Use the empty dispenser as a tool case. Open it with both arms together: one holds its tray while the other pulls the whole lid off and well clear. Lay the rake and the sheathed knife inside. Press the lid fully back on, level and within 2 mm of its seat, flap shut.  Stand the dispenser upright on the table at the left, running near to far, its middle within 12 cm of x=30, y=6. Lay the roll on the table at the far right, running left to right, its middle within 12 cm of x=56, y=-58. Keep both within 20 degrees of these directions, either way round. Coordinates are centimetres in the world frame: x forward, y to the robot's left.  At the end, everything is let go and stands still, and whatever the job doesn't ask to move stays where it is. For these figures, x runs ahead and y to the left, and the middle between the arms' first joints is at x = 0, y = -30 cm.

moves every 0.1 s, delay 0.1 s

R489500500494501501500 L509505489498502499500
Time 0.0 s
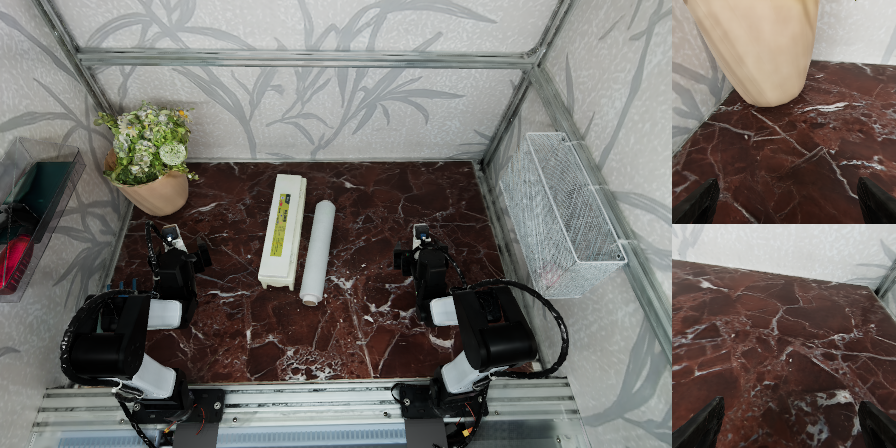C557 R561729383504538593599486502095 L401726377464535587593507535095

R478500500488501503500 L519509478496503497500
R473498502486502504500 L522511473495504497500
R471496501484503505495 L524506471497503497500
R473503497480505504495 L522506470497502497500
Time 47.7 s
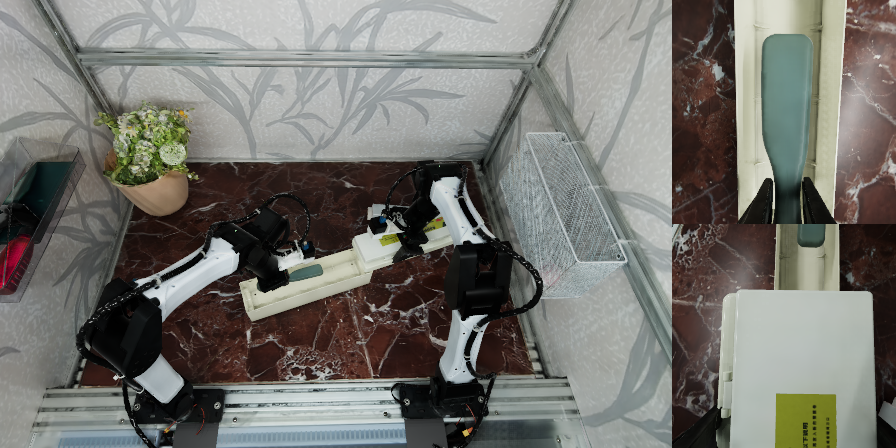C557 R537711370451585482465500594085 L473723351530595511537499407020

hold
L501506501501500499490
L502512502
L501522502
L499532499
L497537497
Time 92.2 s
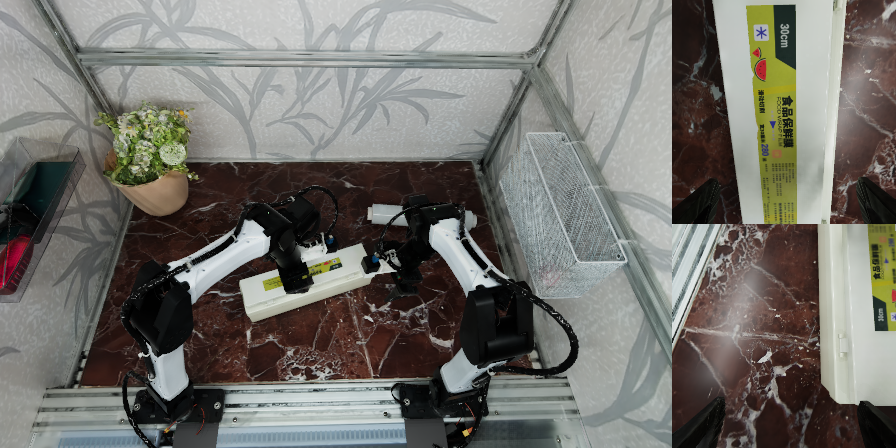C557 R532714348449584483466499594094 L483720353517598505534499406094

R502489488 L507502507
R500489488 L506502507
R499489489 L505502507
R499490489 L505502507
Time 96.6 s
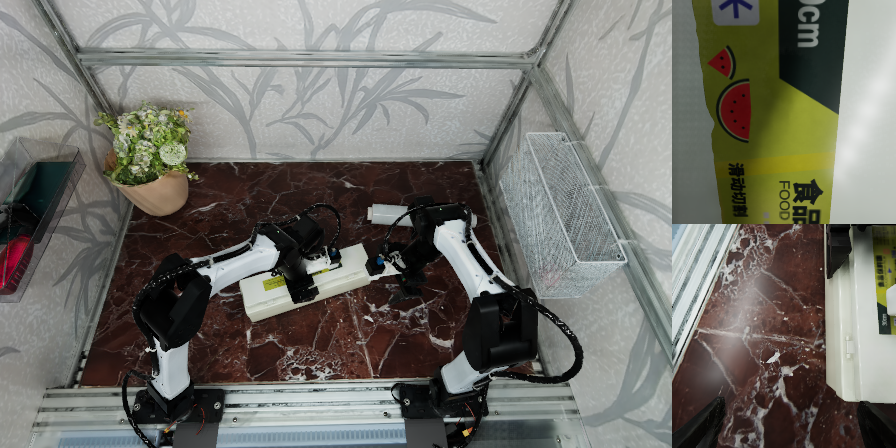C557 R533711345448583482465499594094 L485737355519598508536501407089

L499502499499500500460
L500502499499501500460
L499502499499501500460
L500502498
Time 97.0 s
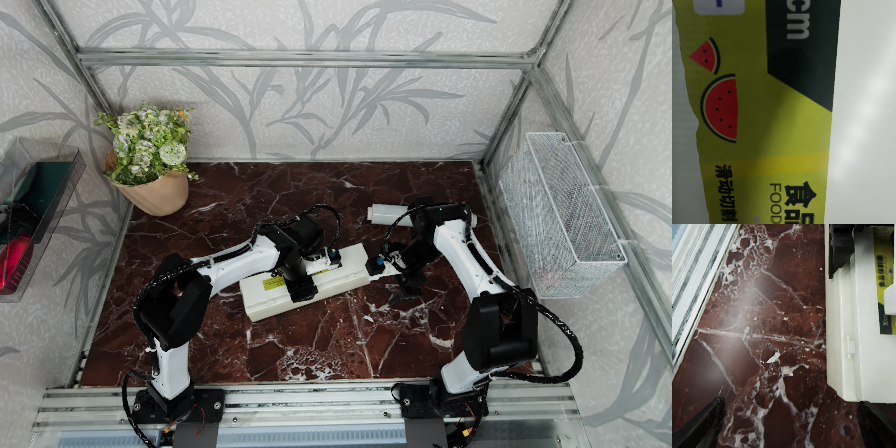C557 R533711345448583482465499594094 L485737354519598508536501407084

L500502498
L500502498
L500502499
L500502498
L500502498
L500502498
L500501498
L500501499
L500502498
L500501498
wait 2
L500492499
L500482499
L494475499500498500490
L488468501500495500490
L473468503502487500490
L459469504502481500490
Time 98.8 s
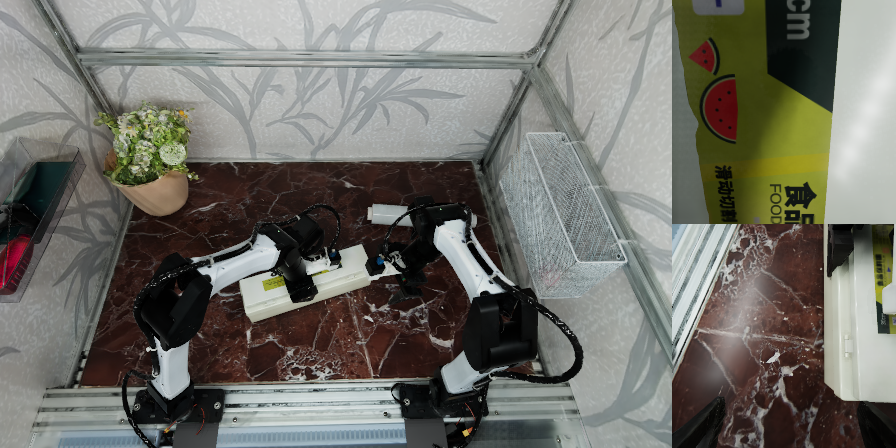C557 R533711345448583482465499594094 L485737353519598505535498407084

L458470505504480500490
L456470508505477500490
L457471511507476500490
L463472512508479500490
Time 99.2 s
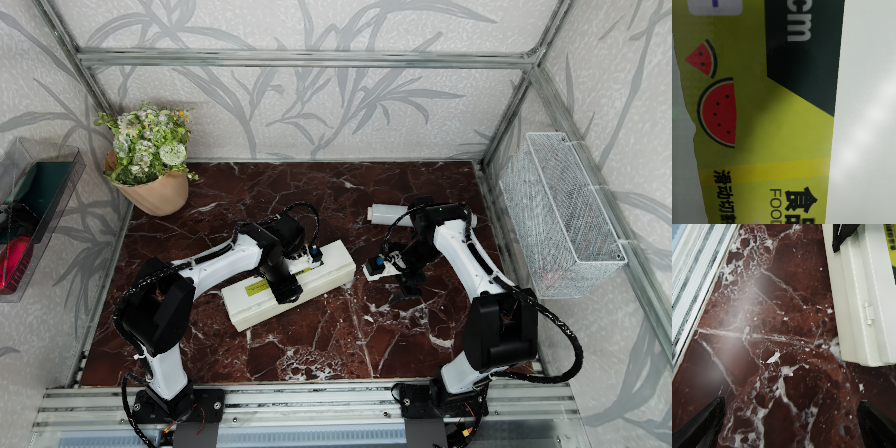C557 R533711345448583482465499594094 L473736351517599503549495413084

L459472514509477500490
L457473515509476500490
L462473514509478500490
L460473515510477500490
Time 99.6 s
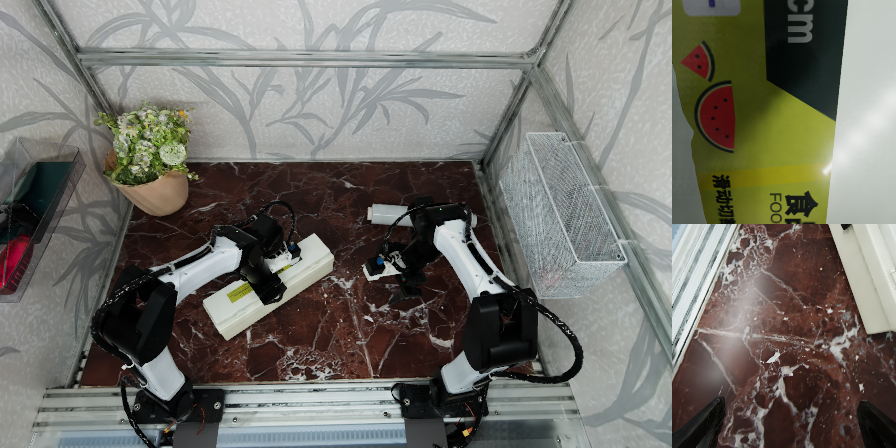C557 R533711345448583482465499594094 L461736351514599505564494423084

L458473515510476500490
L463473514510479500490
L460473516510477501490
L459473516511477501490
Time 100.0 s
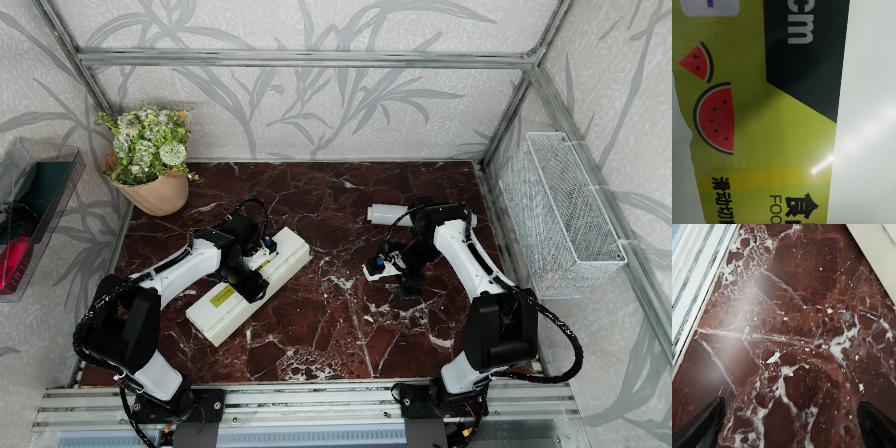C557 R533711345448583482465499594094 L449735351512599506577495437084

L463473514511480501490
L459474514511478501490
L457474515511477501490
L462474514510480501490
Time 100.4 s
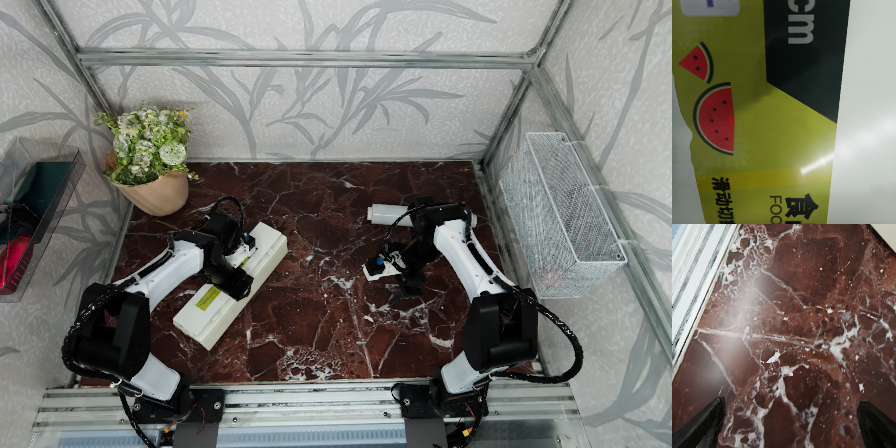C557 R533711345448583482465499594094 L438735351510599508588496452084

L459474515511479502490
L458474514511478503490
L461475513510480503490
L458475513510479503490
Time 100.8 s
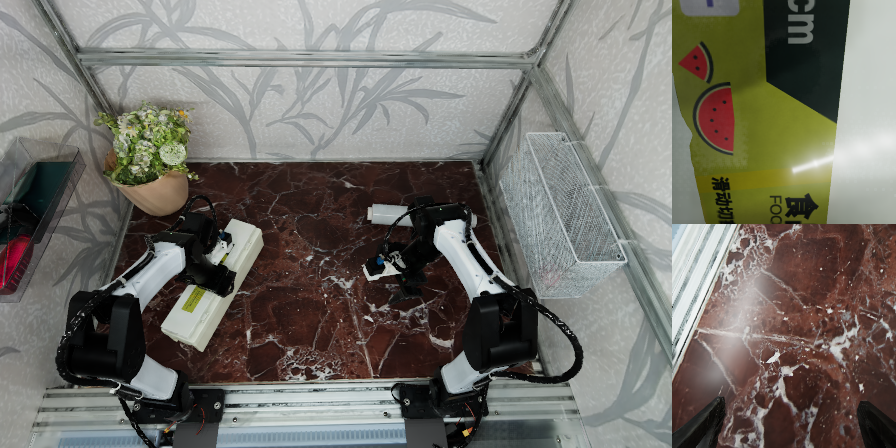C557 R533711345448583482465499594094 L427735351508599510595496469084

L456475513510479504490
L460475512510480504490
L463480511510482504490
L468483511510484504490
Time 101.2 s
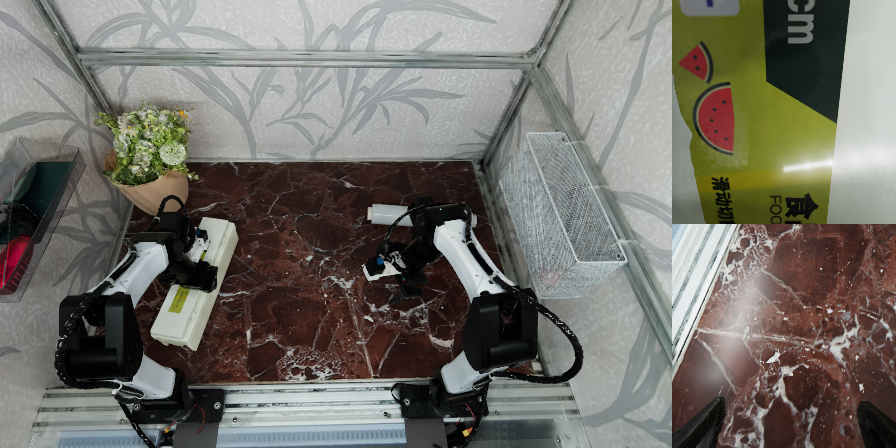C557 R533711345448583482465499594094 L416735352505599511599496486084

L474484511510487505490
L481487512510490505490
L487491511509493505490
L488492510508494505490
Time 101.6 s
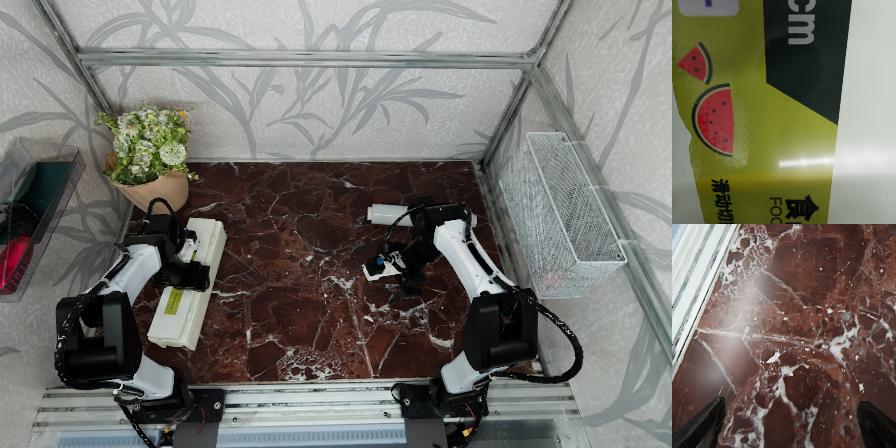C557 R533711345448583482465499594094 L412736352504599513600496494084

L488493509507494505490
L488494508506494505490
L488496508506494505490
L488499508506494505490
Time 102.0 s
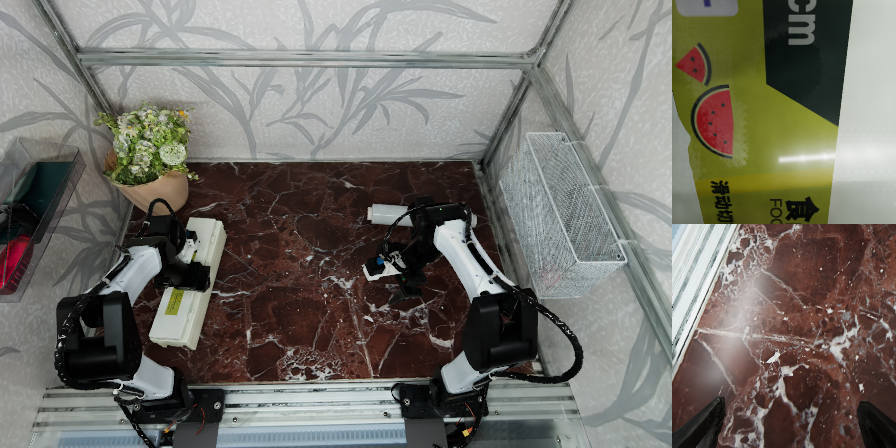C557 R533711345448583482465499594094 L412737353504599514600496494084

L488502508506494505490
L488503508506494505490
L488503507505494505490
L488503507504494505490
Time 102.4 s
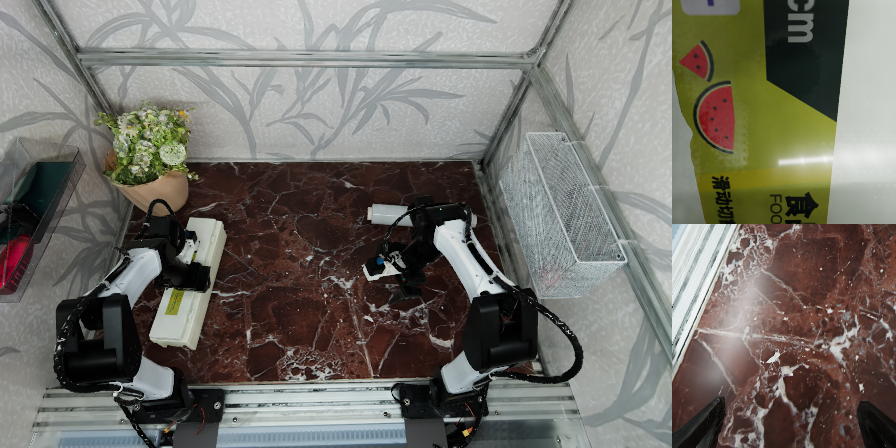C557 R533711345448583482465499594094 L412737353504599516600497494084

L488503507504494505514
L488503507504494505511
L488502507504494505511
L488493510505494505500
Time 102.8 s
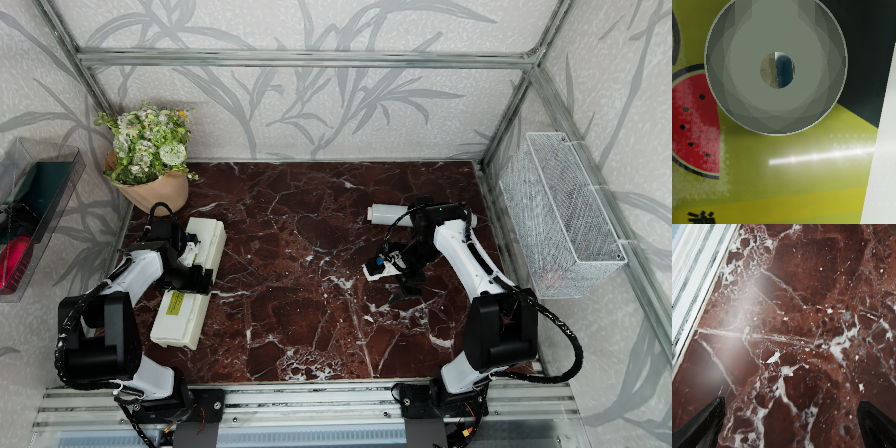C557 R533711345448583482465499594094 L412740352504599516600497494094

L490490508504495504500
L492491506504497503500
L494491505503498502500
L495491505503498502500
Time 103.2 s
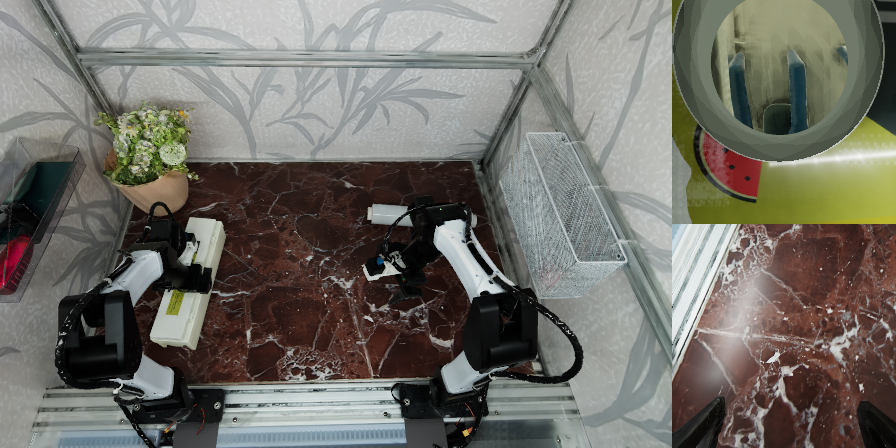C557 R533711345448583482465499594094 L411740353502599517600499497094

L496492505503499502500
L498493505
L500494504
L501497502
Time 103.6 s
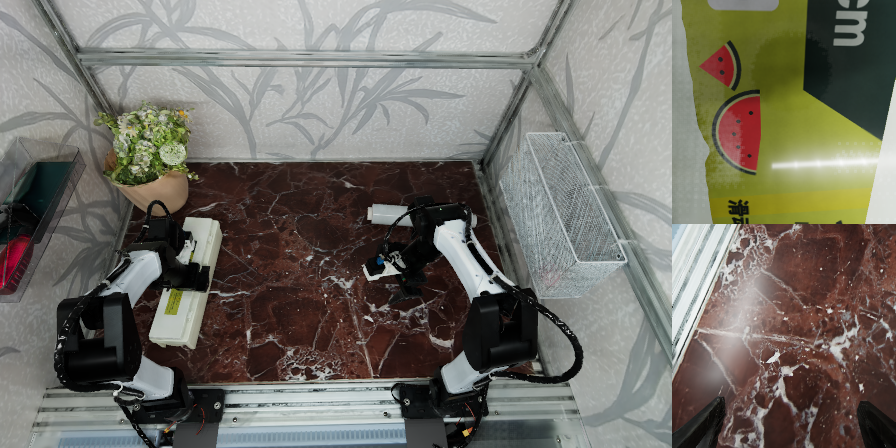C557 R533711345448583482465499594094 L409739354499598519600501499094

L501499501
hold
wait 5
L501483500
L501465500
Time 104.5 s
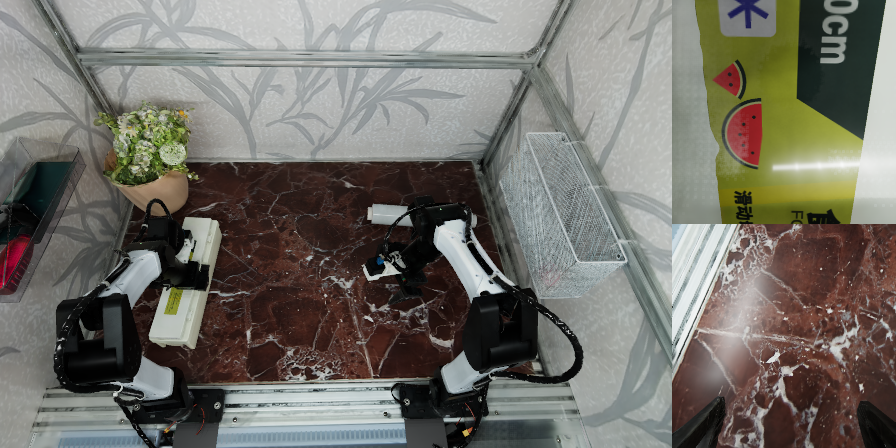C557 R533711345448583482465499594094 L409738355499598520600501499094

L501451499
L501447494
L502452487495500499500
L502456482492500499500
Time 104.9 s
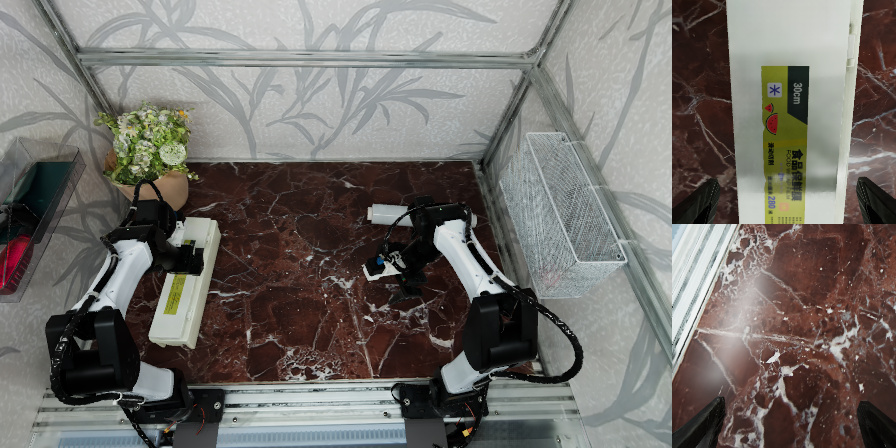C557 R533711345448583482465499594094 L409721359499596527600502499094

L502475481491500499500
L502491481492500499500
L502506482492500499500
L502508486493500499500
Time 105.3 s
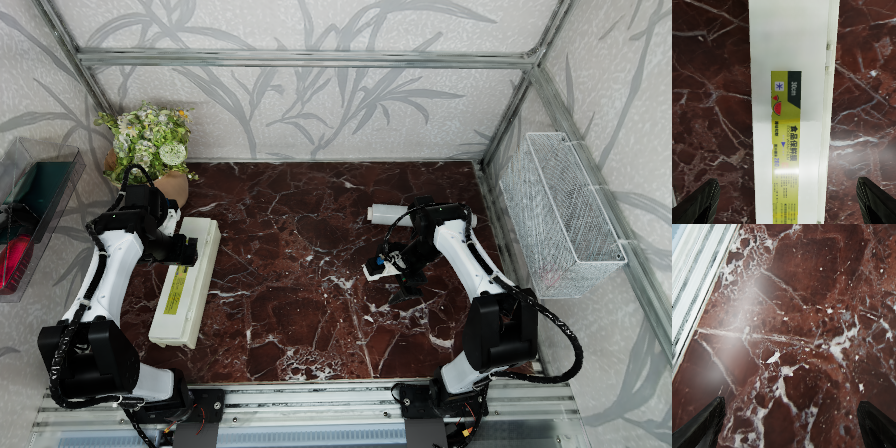C557 R533711345448583482465499594094 L409710358499597525600502499094

L501507490495501500500
L501506491495501500500
L501506493496500500500
L501505495
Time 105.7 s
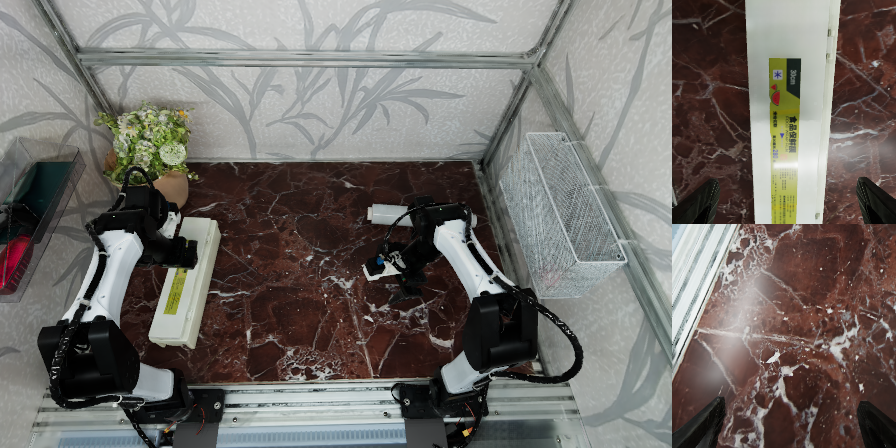C557 R533711345448583482465499594094 L409711356499598522600501499094

L501505497
L501504498
L501503499
hold
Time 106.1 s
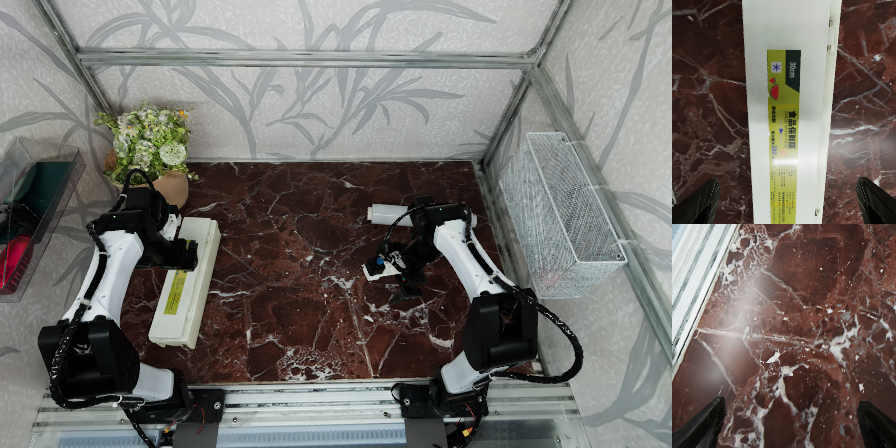C557 R533711345448583482465499594094 L409711355499598520600501499094

hold
hold
hold
hold
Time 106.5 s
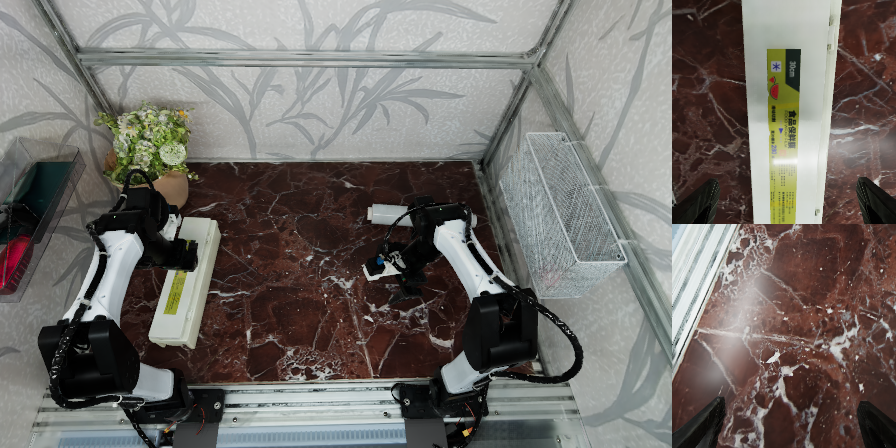C557 R533711345448583482465499594094 L409711355499598520600501499094

hold
hold
hold
hold
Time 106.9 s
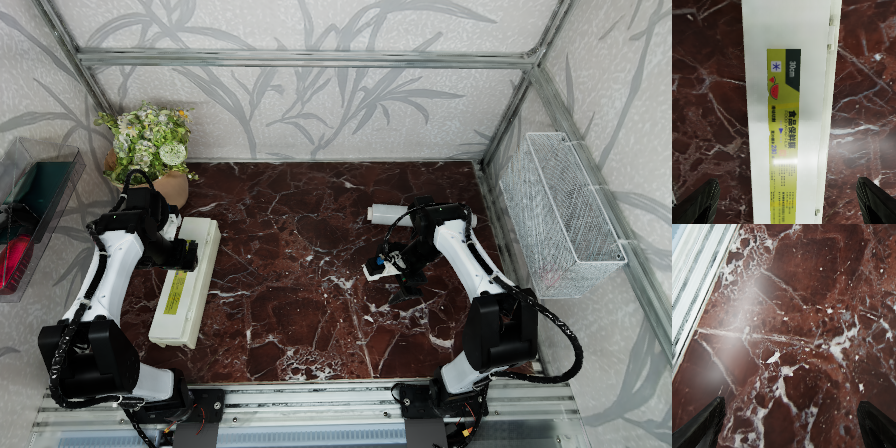C557 R533711345448583482465499594094 L409712355499598520600501499094

hold
hold
hold
hold
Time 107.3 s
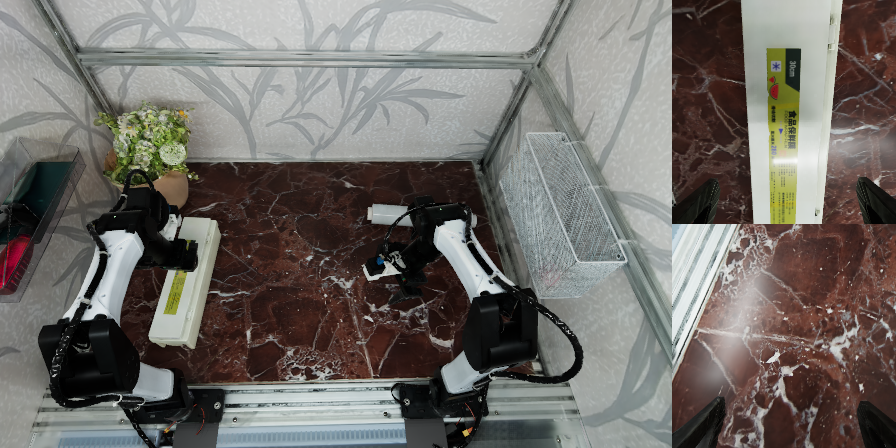C557 R533711345448583482465499594094 L409712355499598520600501499094

done
